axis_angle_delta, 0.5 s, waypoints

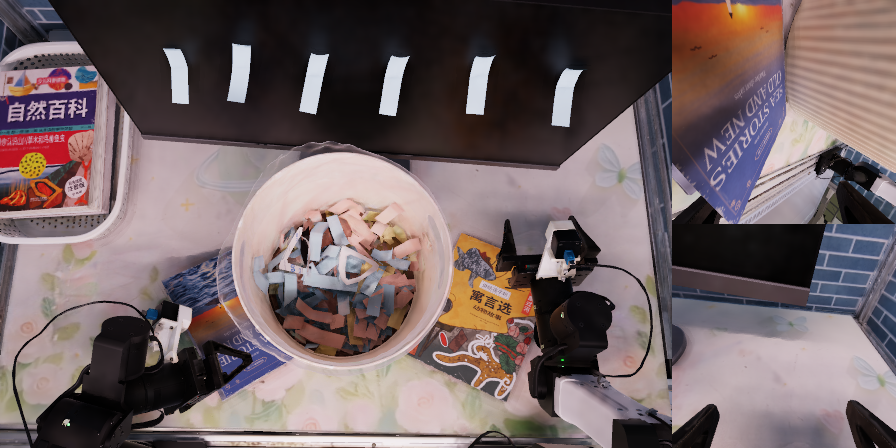R 364 -309 112, 98 1 -21, 3 -99 10, 89. L 145 159 98, 19 -69 -69, 33 -62 71, 78. Camera 154 -1 938, 25 1 -97, 1 -100 0

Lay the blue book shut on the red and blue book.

left position: 5.1 0.4 0.9; rotation: 0.39 -0.57 0.72 15.9; gripper: 3.6
